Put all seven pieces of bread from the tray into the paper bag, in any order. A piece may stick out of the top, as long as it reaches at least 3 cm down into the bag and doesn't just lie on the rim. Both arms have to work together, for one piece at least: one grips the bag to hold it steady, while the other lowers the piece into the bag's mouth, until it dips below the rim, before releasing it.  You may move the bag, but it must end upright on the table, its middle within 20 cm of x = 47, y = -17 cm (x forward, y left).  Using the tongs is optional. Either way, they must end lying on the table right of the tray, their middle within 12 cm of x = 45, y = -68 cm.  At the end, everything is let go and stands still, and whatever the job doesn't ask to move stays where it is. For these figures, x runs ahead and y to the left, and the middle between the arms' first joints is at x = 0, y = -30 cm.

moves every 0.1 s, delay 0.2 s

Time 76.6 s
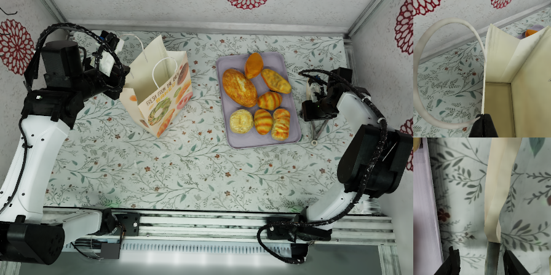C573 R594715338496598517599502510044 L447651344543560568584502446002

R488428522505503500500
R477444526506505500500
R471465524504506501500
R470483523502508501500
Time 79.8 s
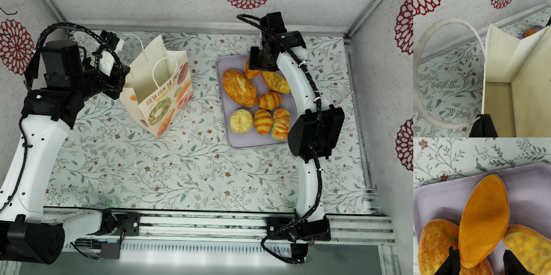C573 R546695378493593536599509494044 L447651344543560568584502446002

R506486508505504499500
R505488507504503499500
R505492505503502499500
R503492504503502500500
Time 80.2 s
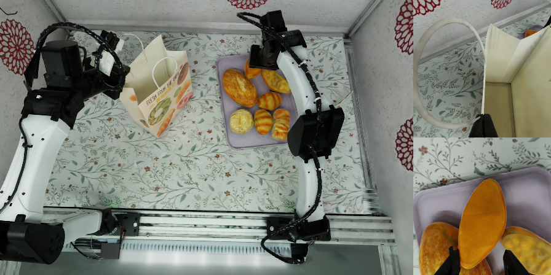C573 R547694379495592538599509493044 L447651344543560568584502446002

R502496502
R501497501
R500497501
R500497501
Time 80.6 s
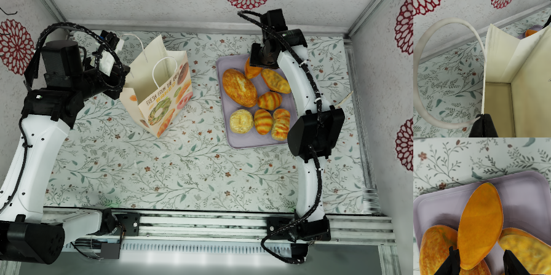C573 R547693379496592540599508491044 L447651344543560568584502446002

R499497500
R500498500
R499497499
R500495500
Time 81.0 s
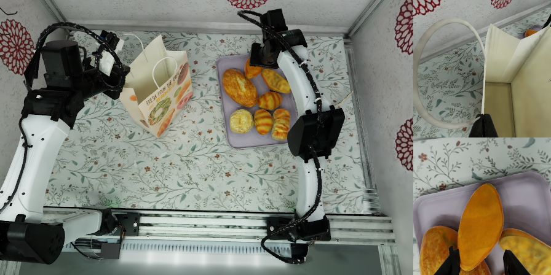C573 R547693380496592540599508491044 L447651344543560568584502446002

R499494500
R500494500
R499508507501500500540
R499521514501500500540
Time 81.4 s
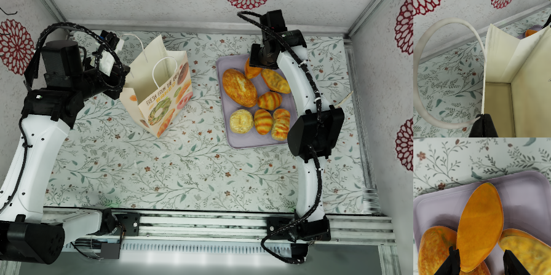C573 R547693380496592540599508491044 L447651344543560568584502446002

R498532519500501500526
R498536518499501500506
R499543516
R500542512497501499500
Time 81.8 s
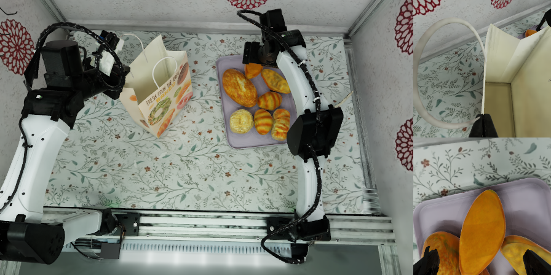C573 R547695384496590543599509491088 L447651344543560568584502446002

R500536513
R500532513
R500529511
R501527509
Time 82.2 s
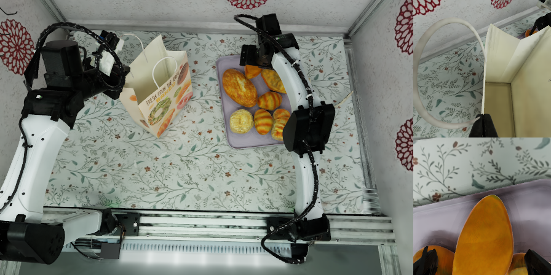C573 R546702386496591541599509491088 L447651344543560568584502446002

R502526508
R502526508
R502527507
R502528507
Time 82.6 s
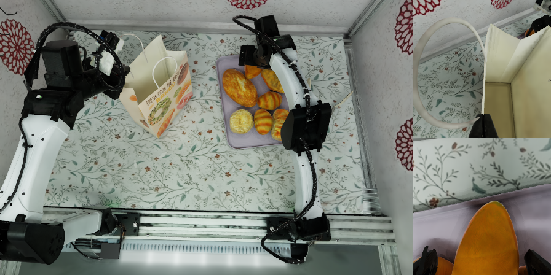C573 R546705388496591542599509491088 L447651344543560568584502446002

R503526505
R503523504
R503520502
R503519502
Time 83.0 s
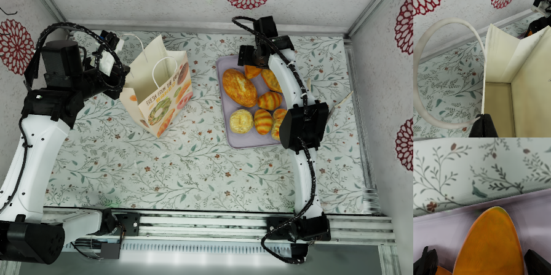C573 R545708389496590542599509491088 L447651344543560568584502446002

R503519502
R503518500
R503513499
R502505499
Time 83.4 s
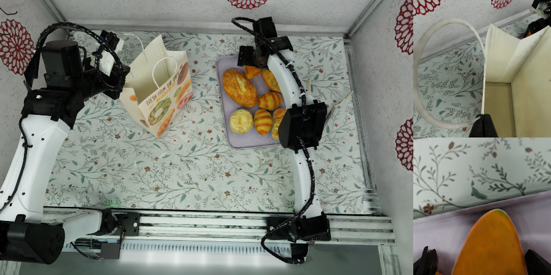C573 R546710390496591542599509491088 L447651344543560568584502446002

hold
hold
hold
R500500499500500500495
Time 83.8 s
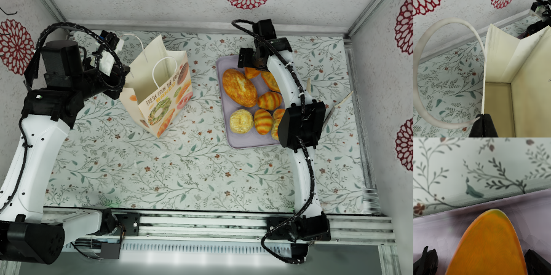C573 R546712390497591541599508490088 L447651344543560568584502446002

R500501499499499500495
R500501499499499500490
R500500499499499500490
R500500499499499500490
R500500499499499500490
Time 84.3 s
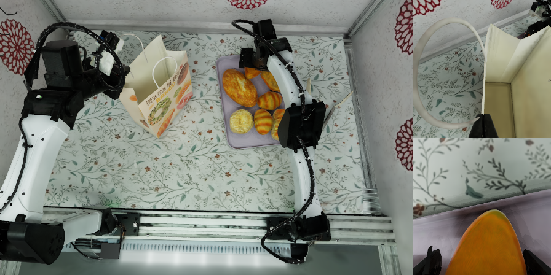C573 R546713390497591541599508490078 L447651344543560568584502446002

R499500499499499500490
R500501499499500500490
R499501499500500500490
R499501499500500500490
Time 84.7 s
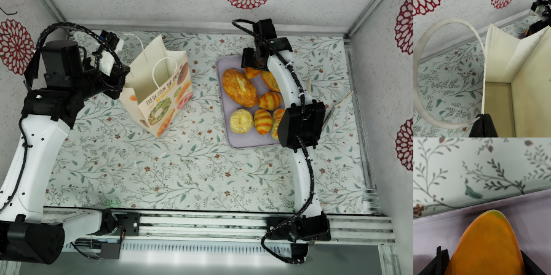C573 R547712390497591541599508490062 L447651344543560568584502446002

R499501499500500500490
R499500499500500500495
R499500499500500500495
R499500499500500500495
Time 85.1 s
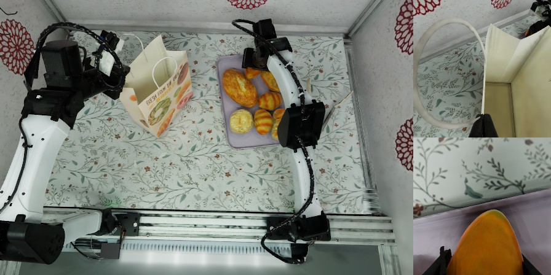C573 R547713390497591540599508490060 L447651344543560568584502446002

R499499499500500500505
R500498499
R500498499
R500498499
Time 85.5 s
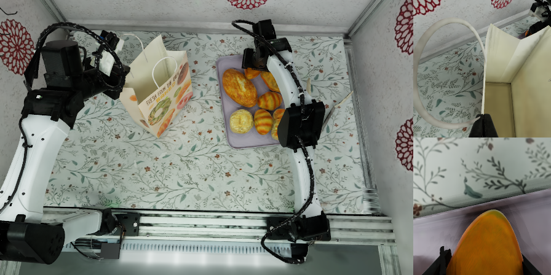C573 R547713390497591540599508490060 L447651344543560568584502446002

R500497499
R500498499
R500498499
R500498499
R501498499
R501498499
R500498499
R500498499
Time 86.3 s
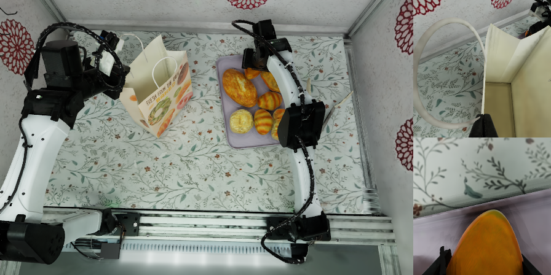C573 R547713390497591541599508490060 L447651344543560568584502446002

R499480491499499499500
R499461483498498498500
R486444480502493494500
R473430483509488490500
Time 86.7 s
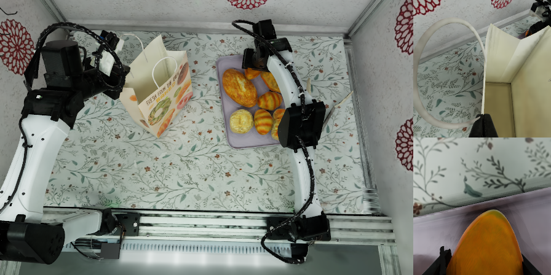C573 R547712389497592539599507490060 L447651344543560568584502446002

R460421488516484489500
R455421490520482488500
R460426491521483488500
R467430494522484489500
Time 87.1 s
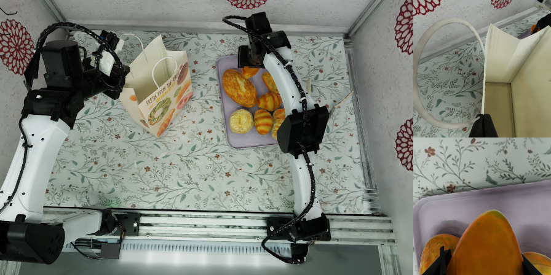C573 R536692381500590544600498504060 L447651344543560568584502446002

R468430496523484491500
R467427496524485493500
R465423494526485495500
R462422491526484498500
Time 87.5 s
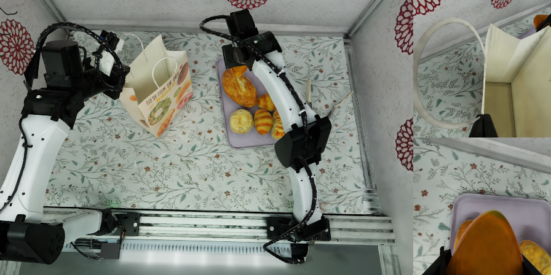C573 R526678376500584555597487519060 L447651344543560568584502446002

R461422489526483501500
R460420489527483504500
R461423489526483507500
R460425487526483510500
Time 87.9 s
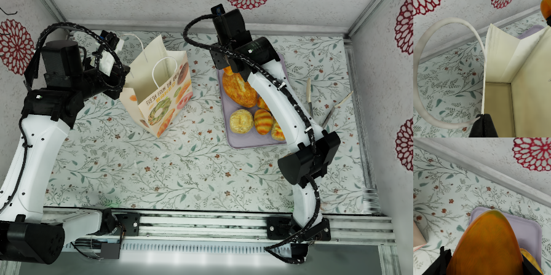C573 R513657368490571569591478535060 L447651344543560568584502446002

R461430487524481513500
R461434487523480516500
R461440490521479519500
R460444492521479521500
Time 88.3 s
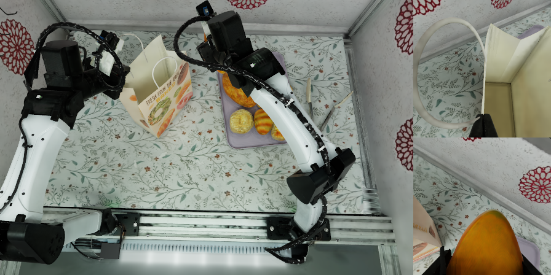C573 R504643362474559576585477547060 L447651344543560568584502446002

R457448494520479524500
R454450495520480525500
R450450495521481528500
R448449494522482529500
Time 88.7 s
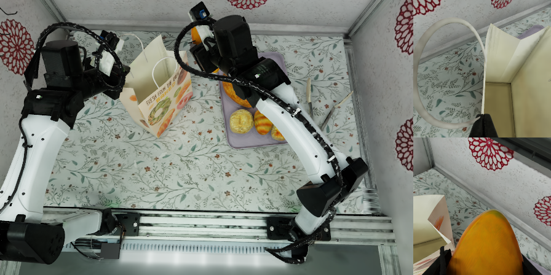C573 R496638359455548575580483558059 L447651344543560568584502446002

R447448492522483531500
R447445491522484533500
R448450489521485534500
R450461488519485534500
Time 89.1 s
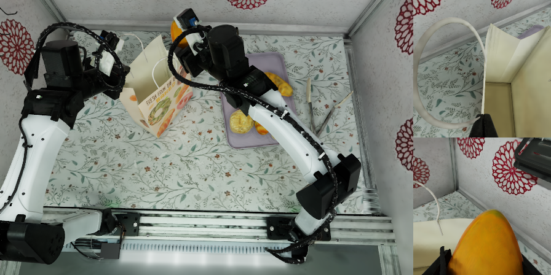C573 R481634357434526571571491570059 L447651344543560568584502446002

R455478487515487531500
R462487487513488527500
R474484490511491522500
R486483493511494518500
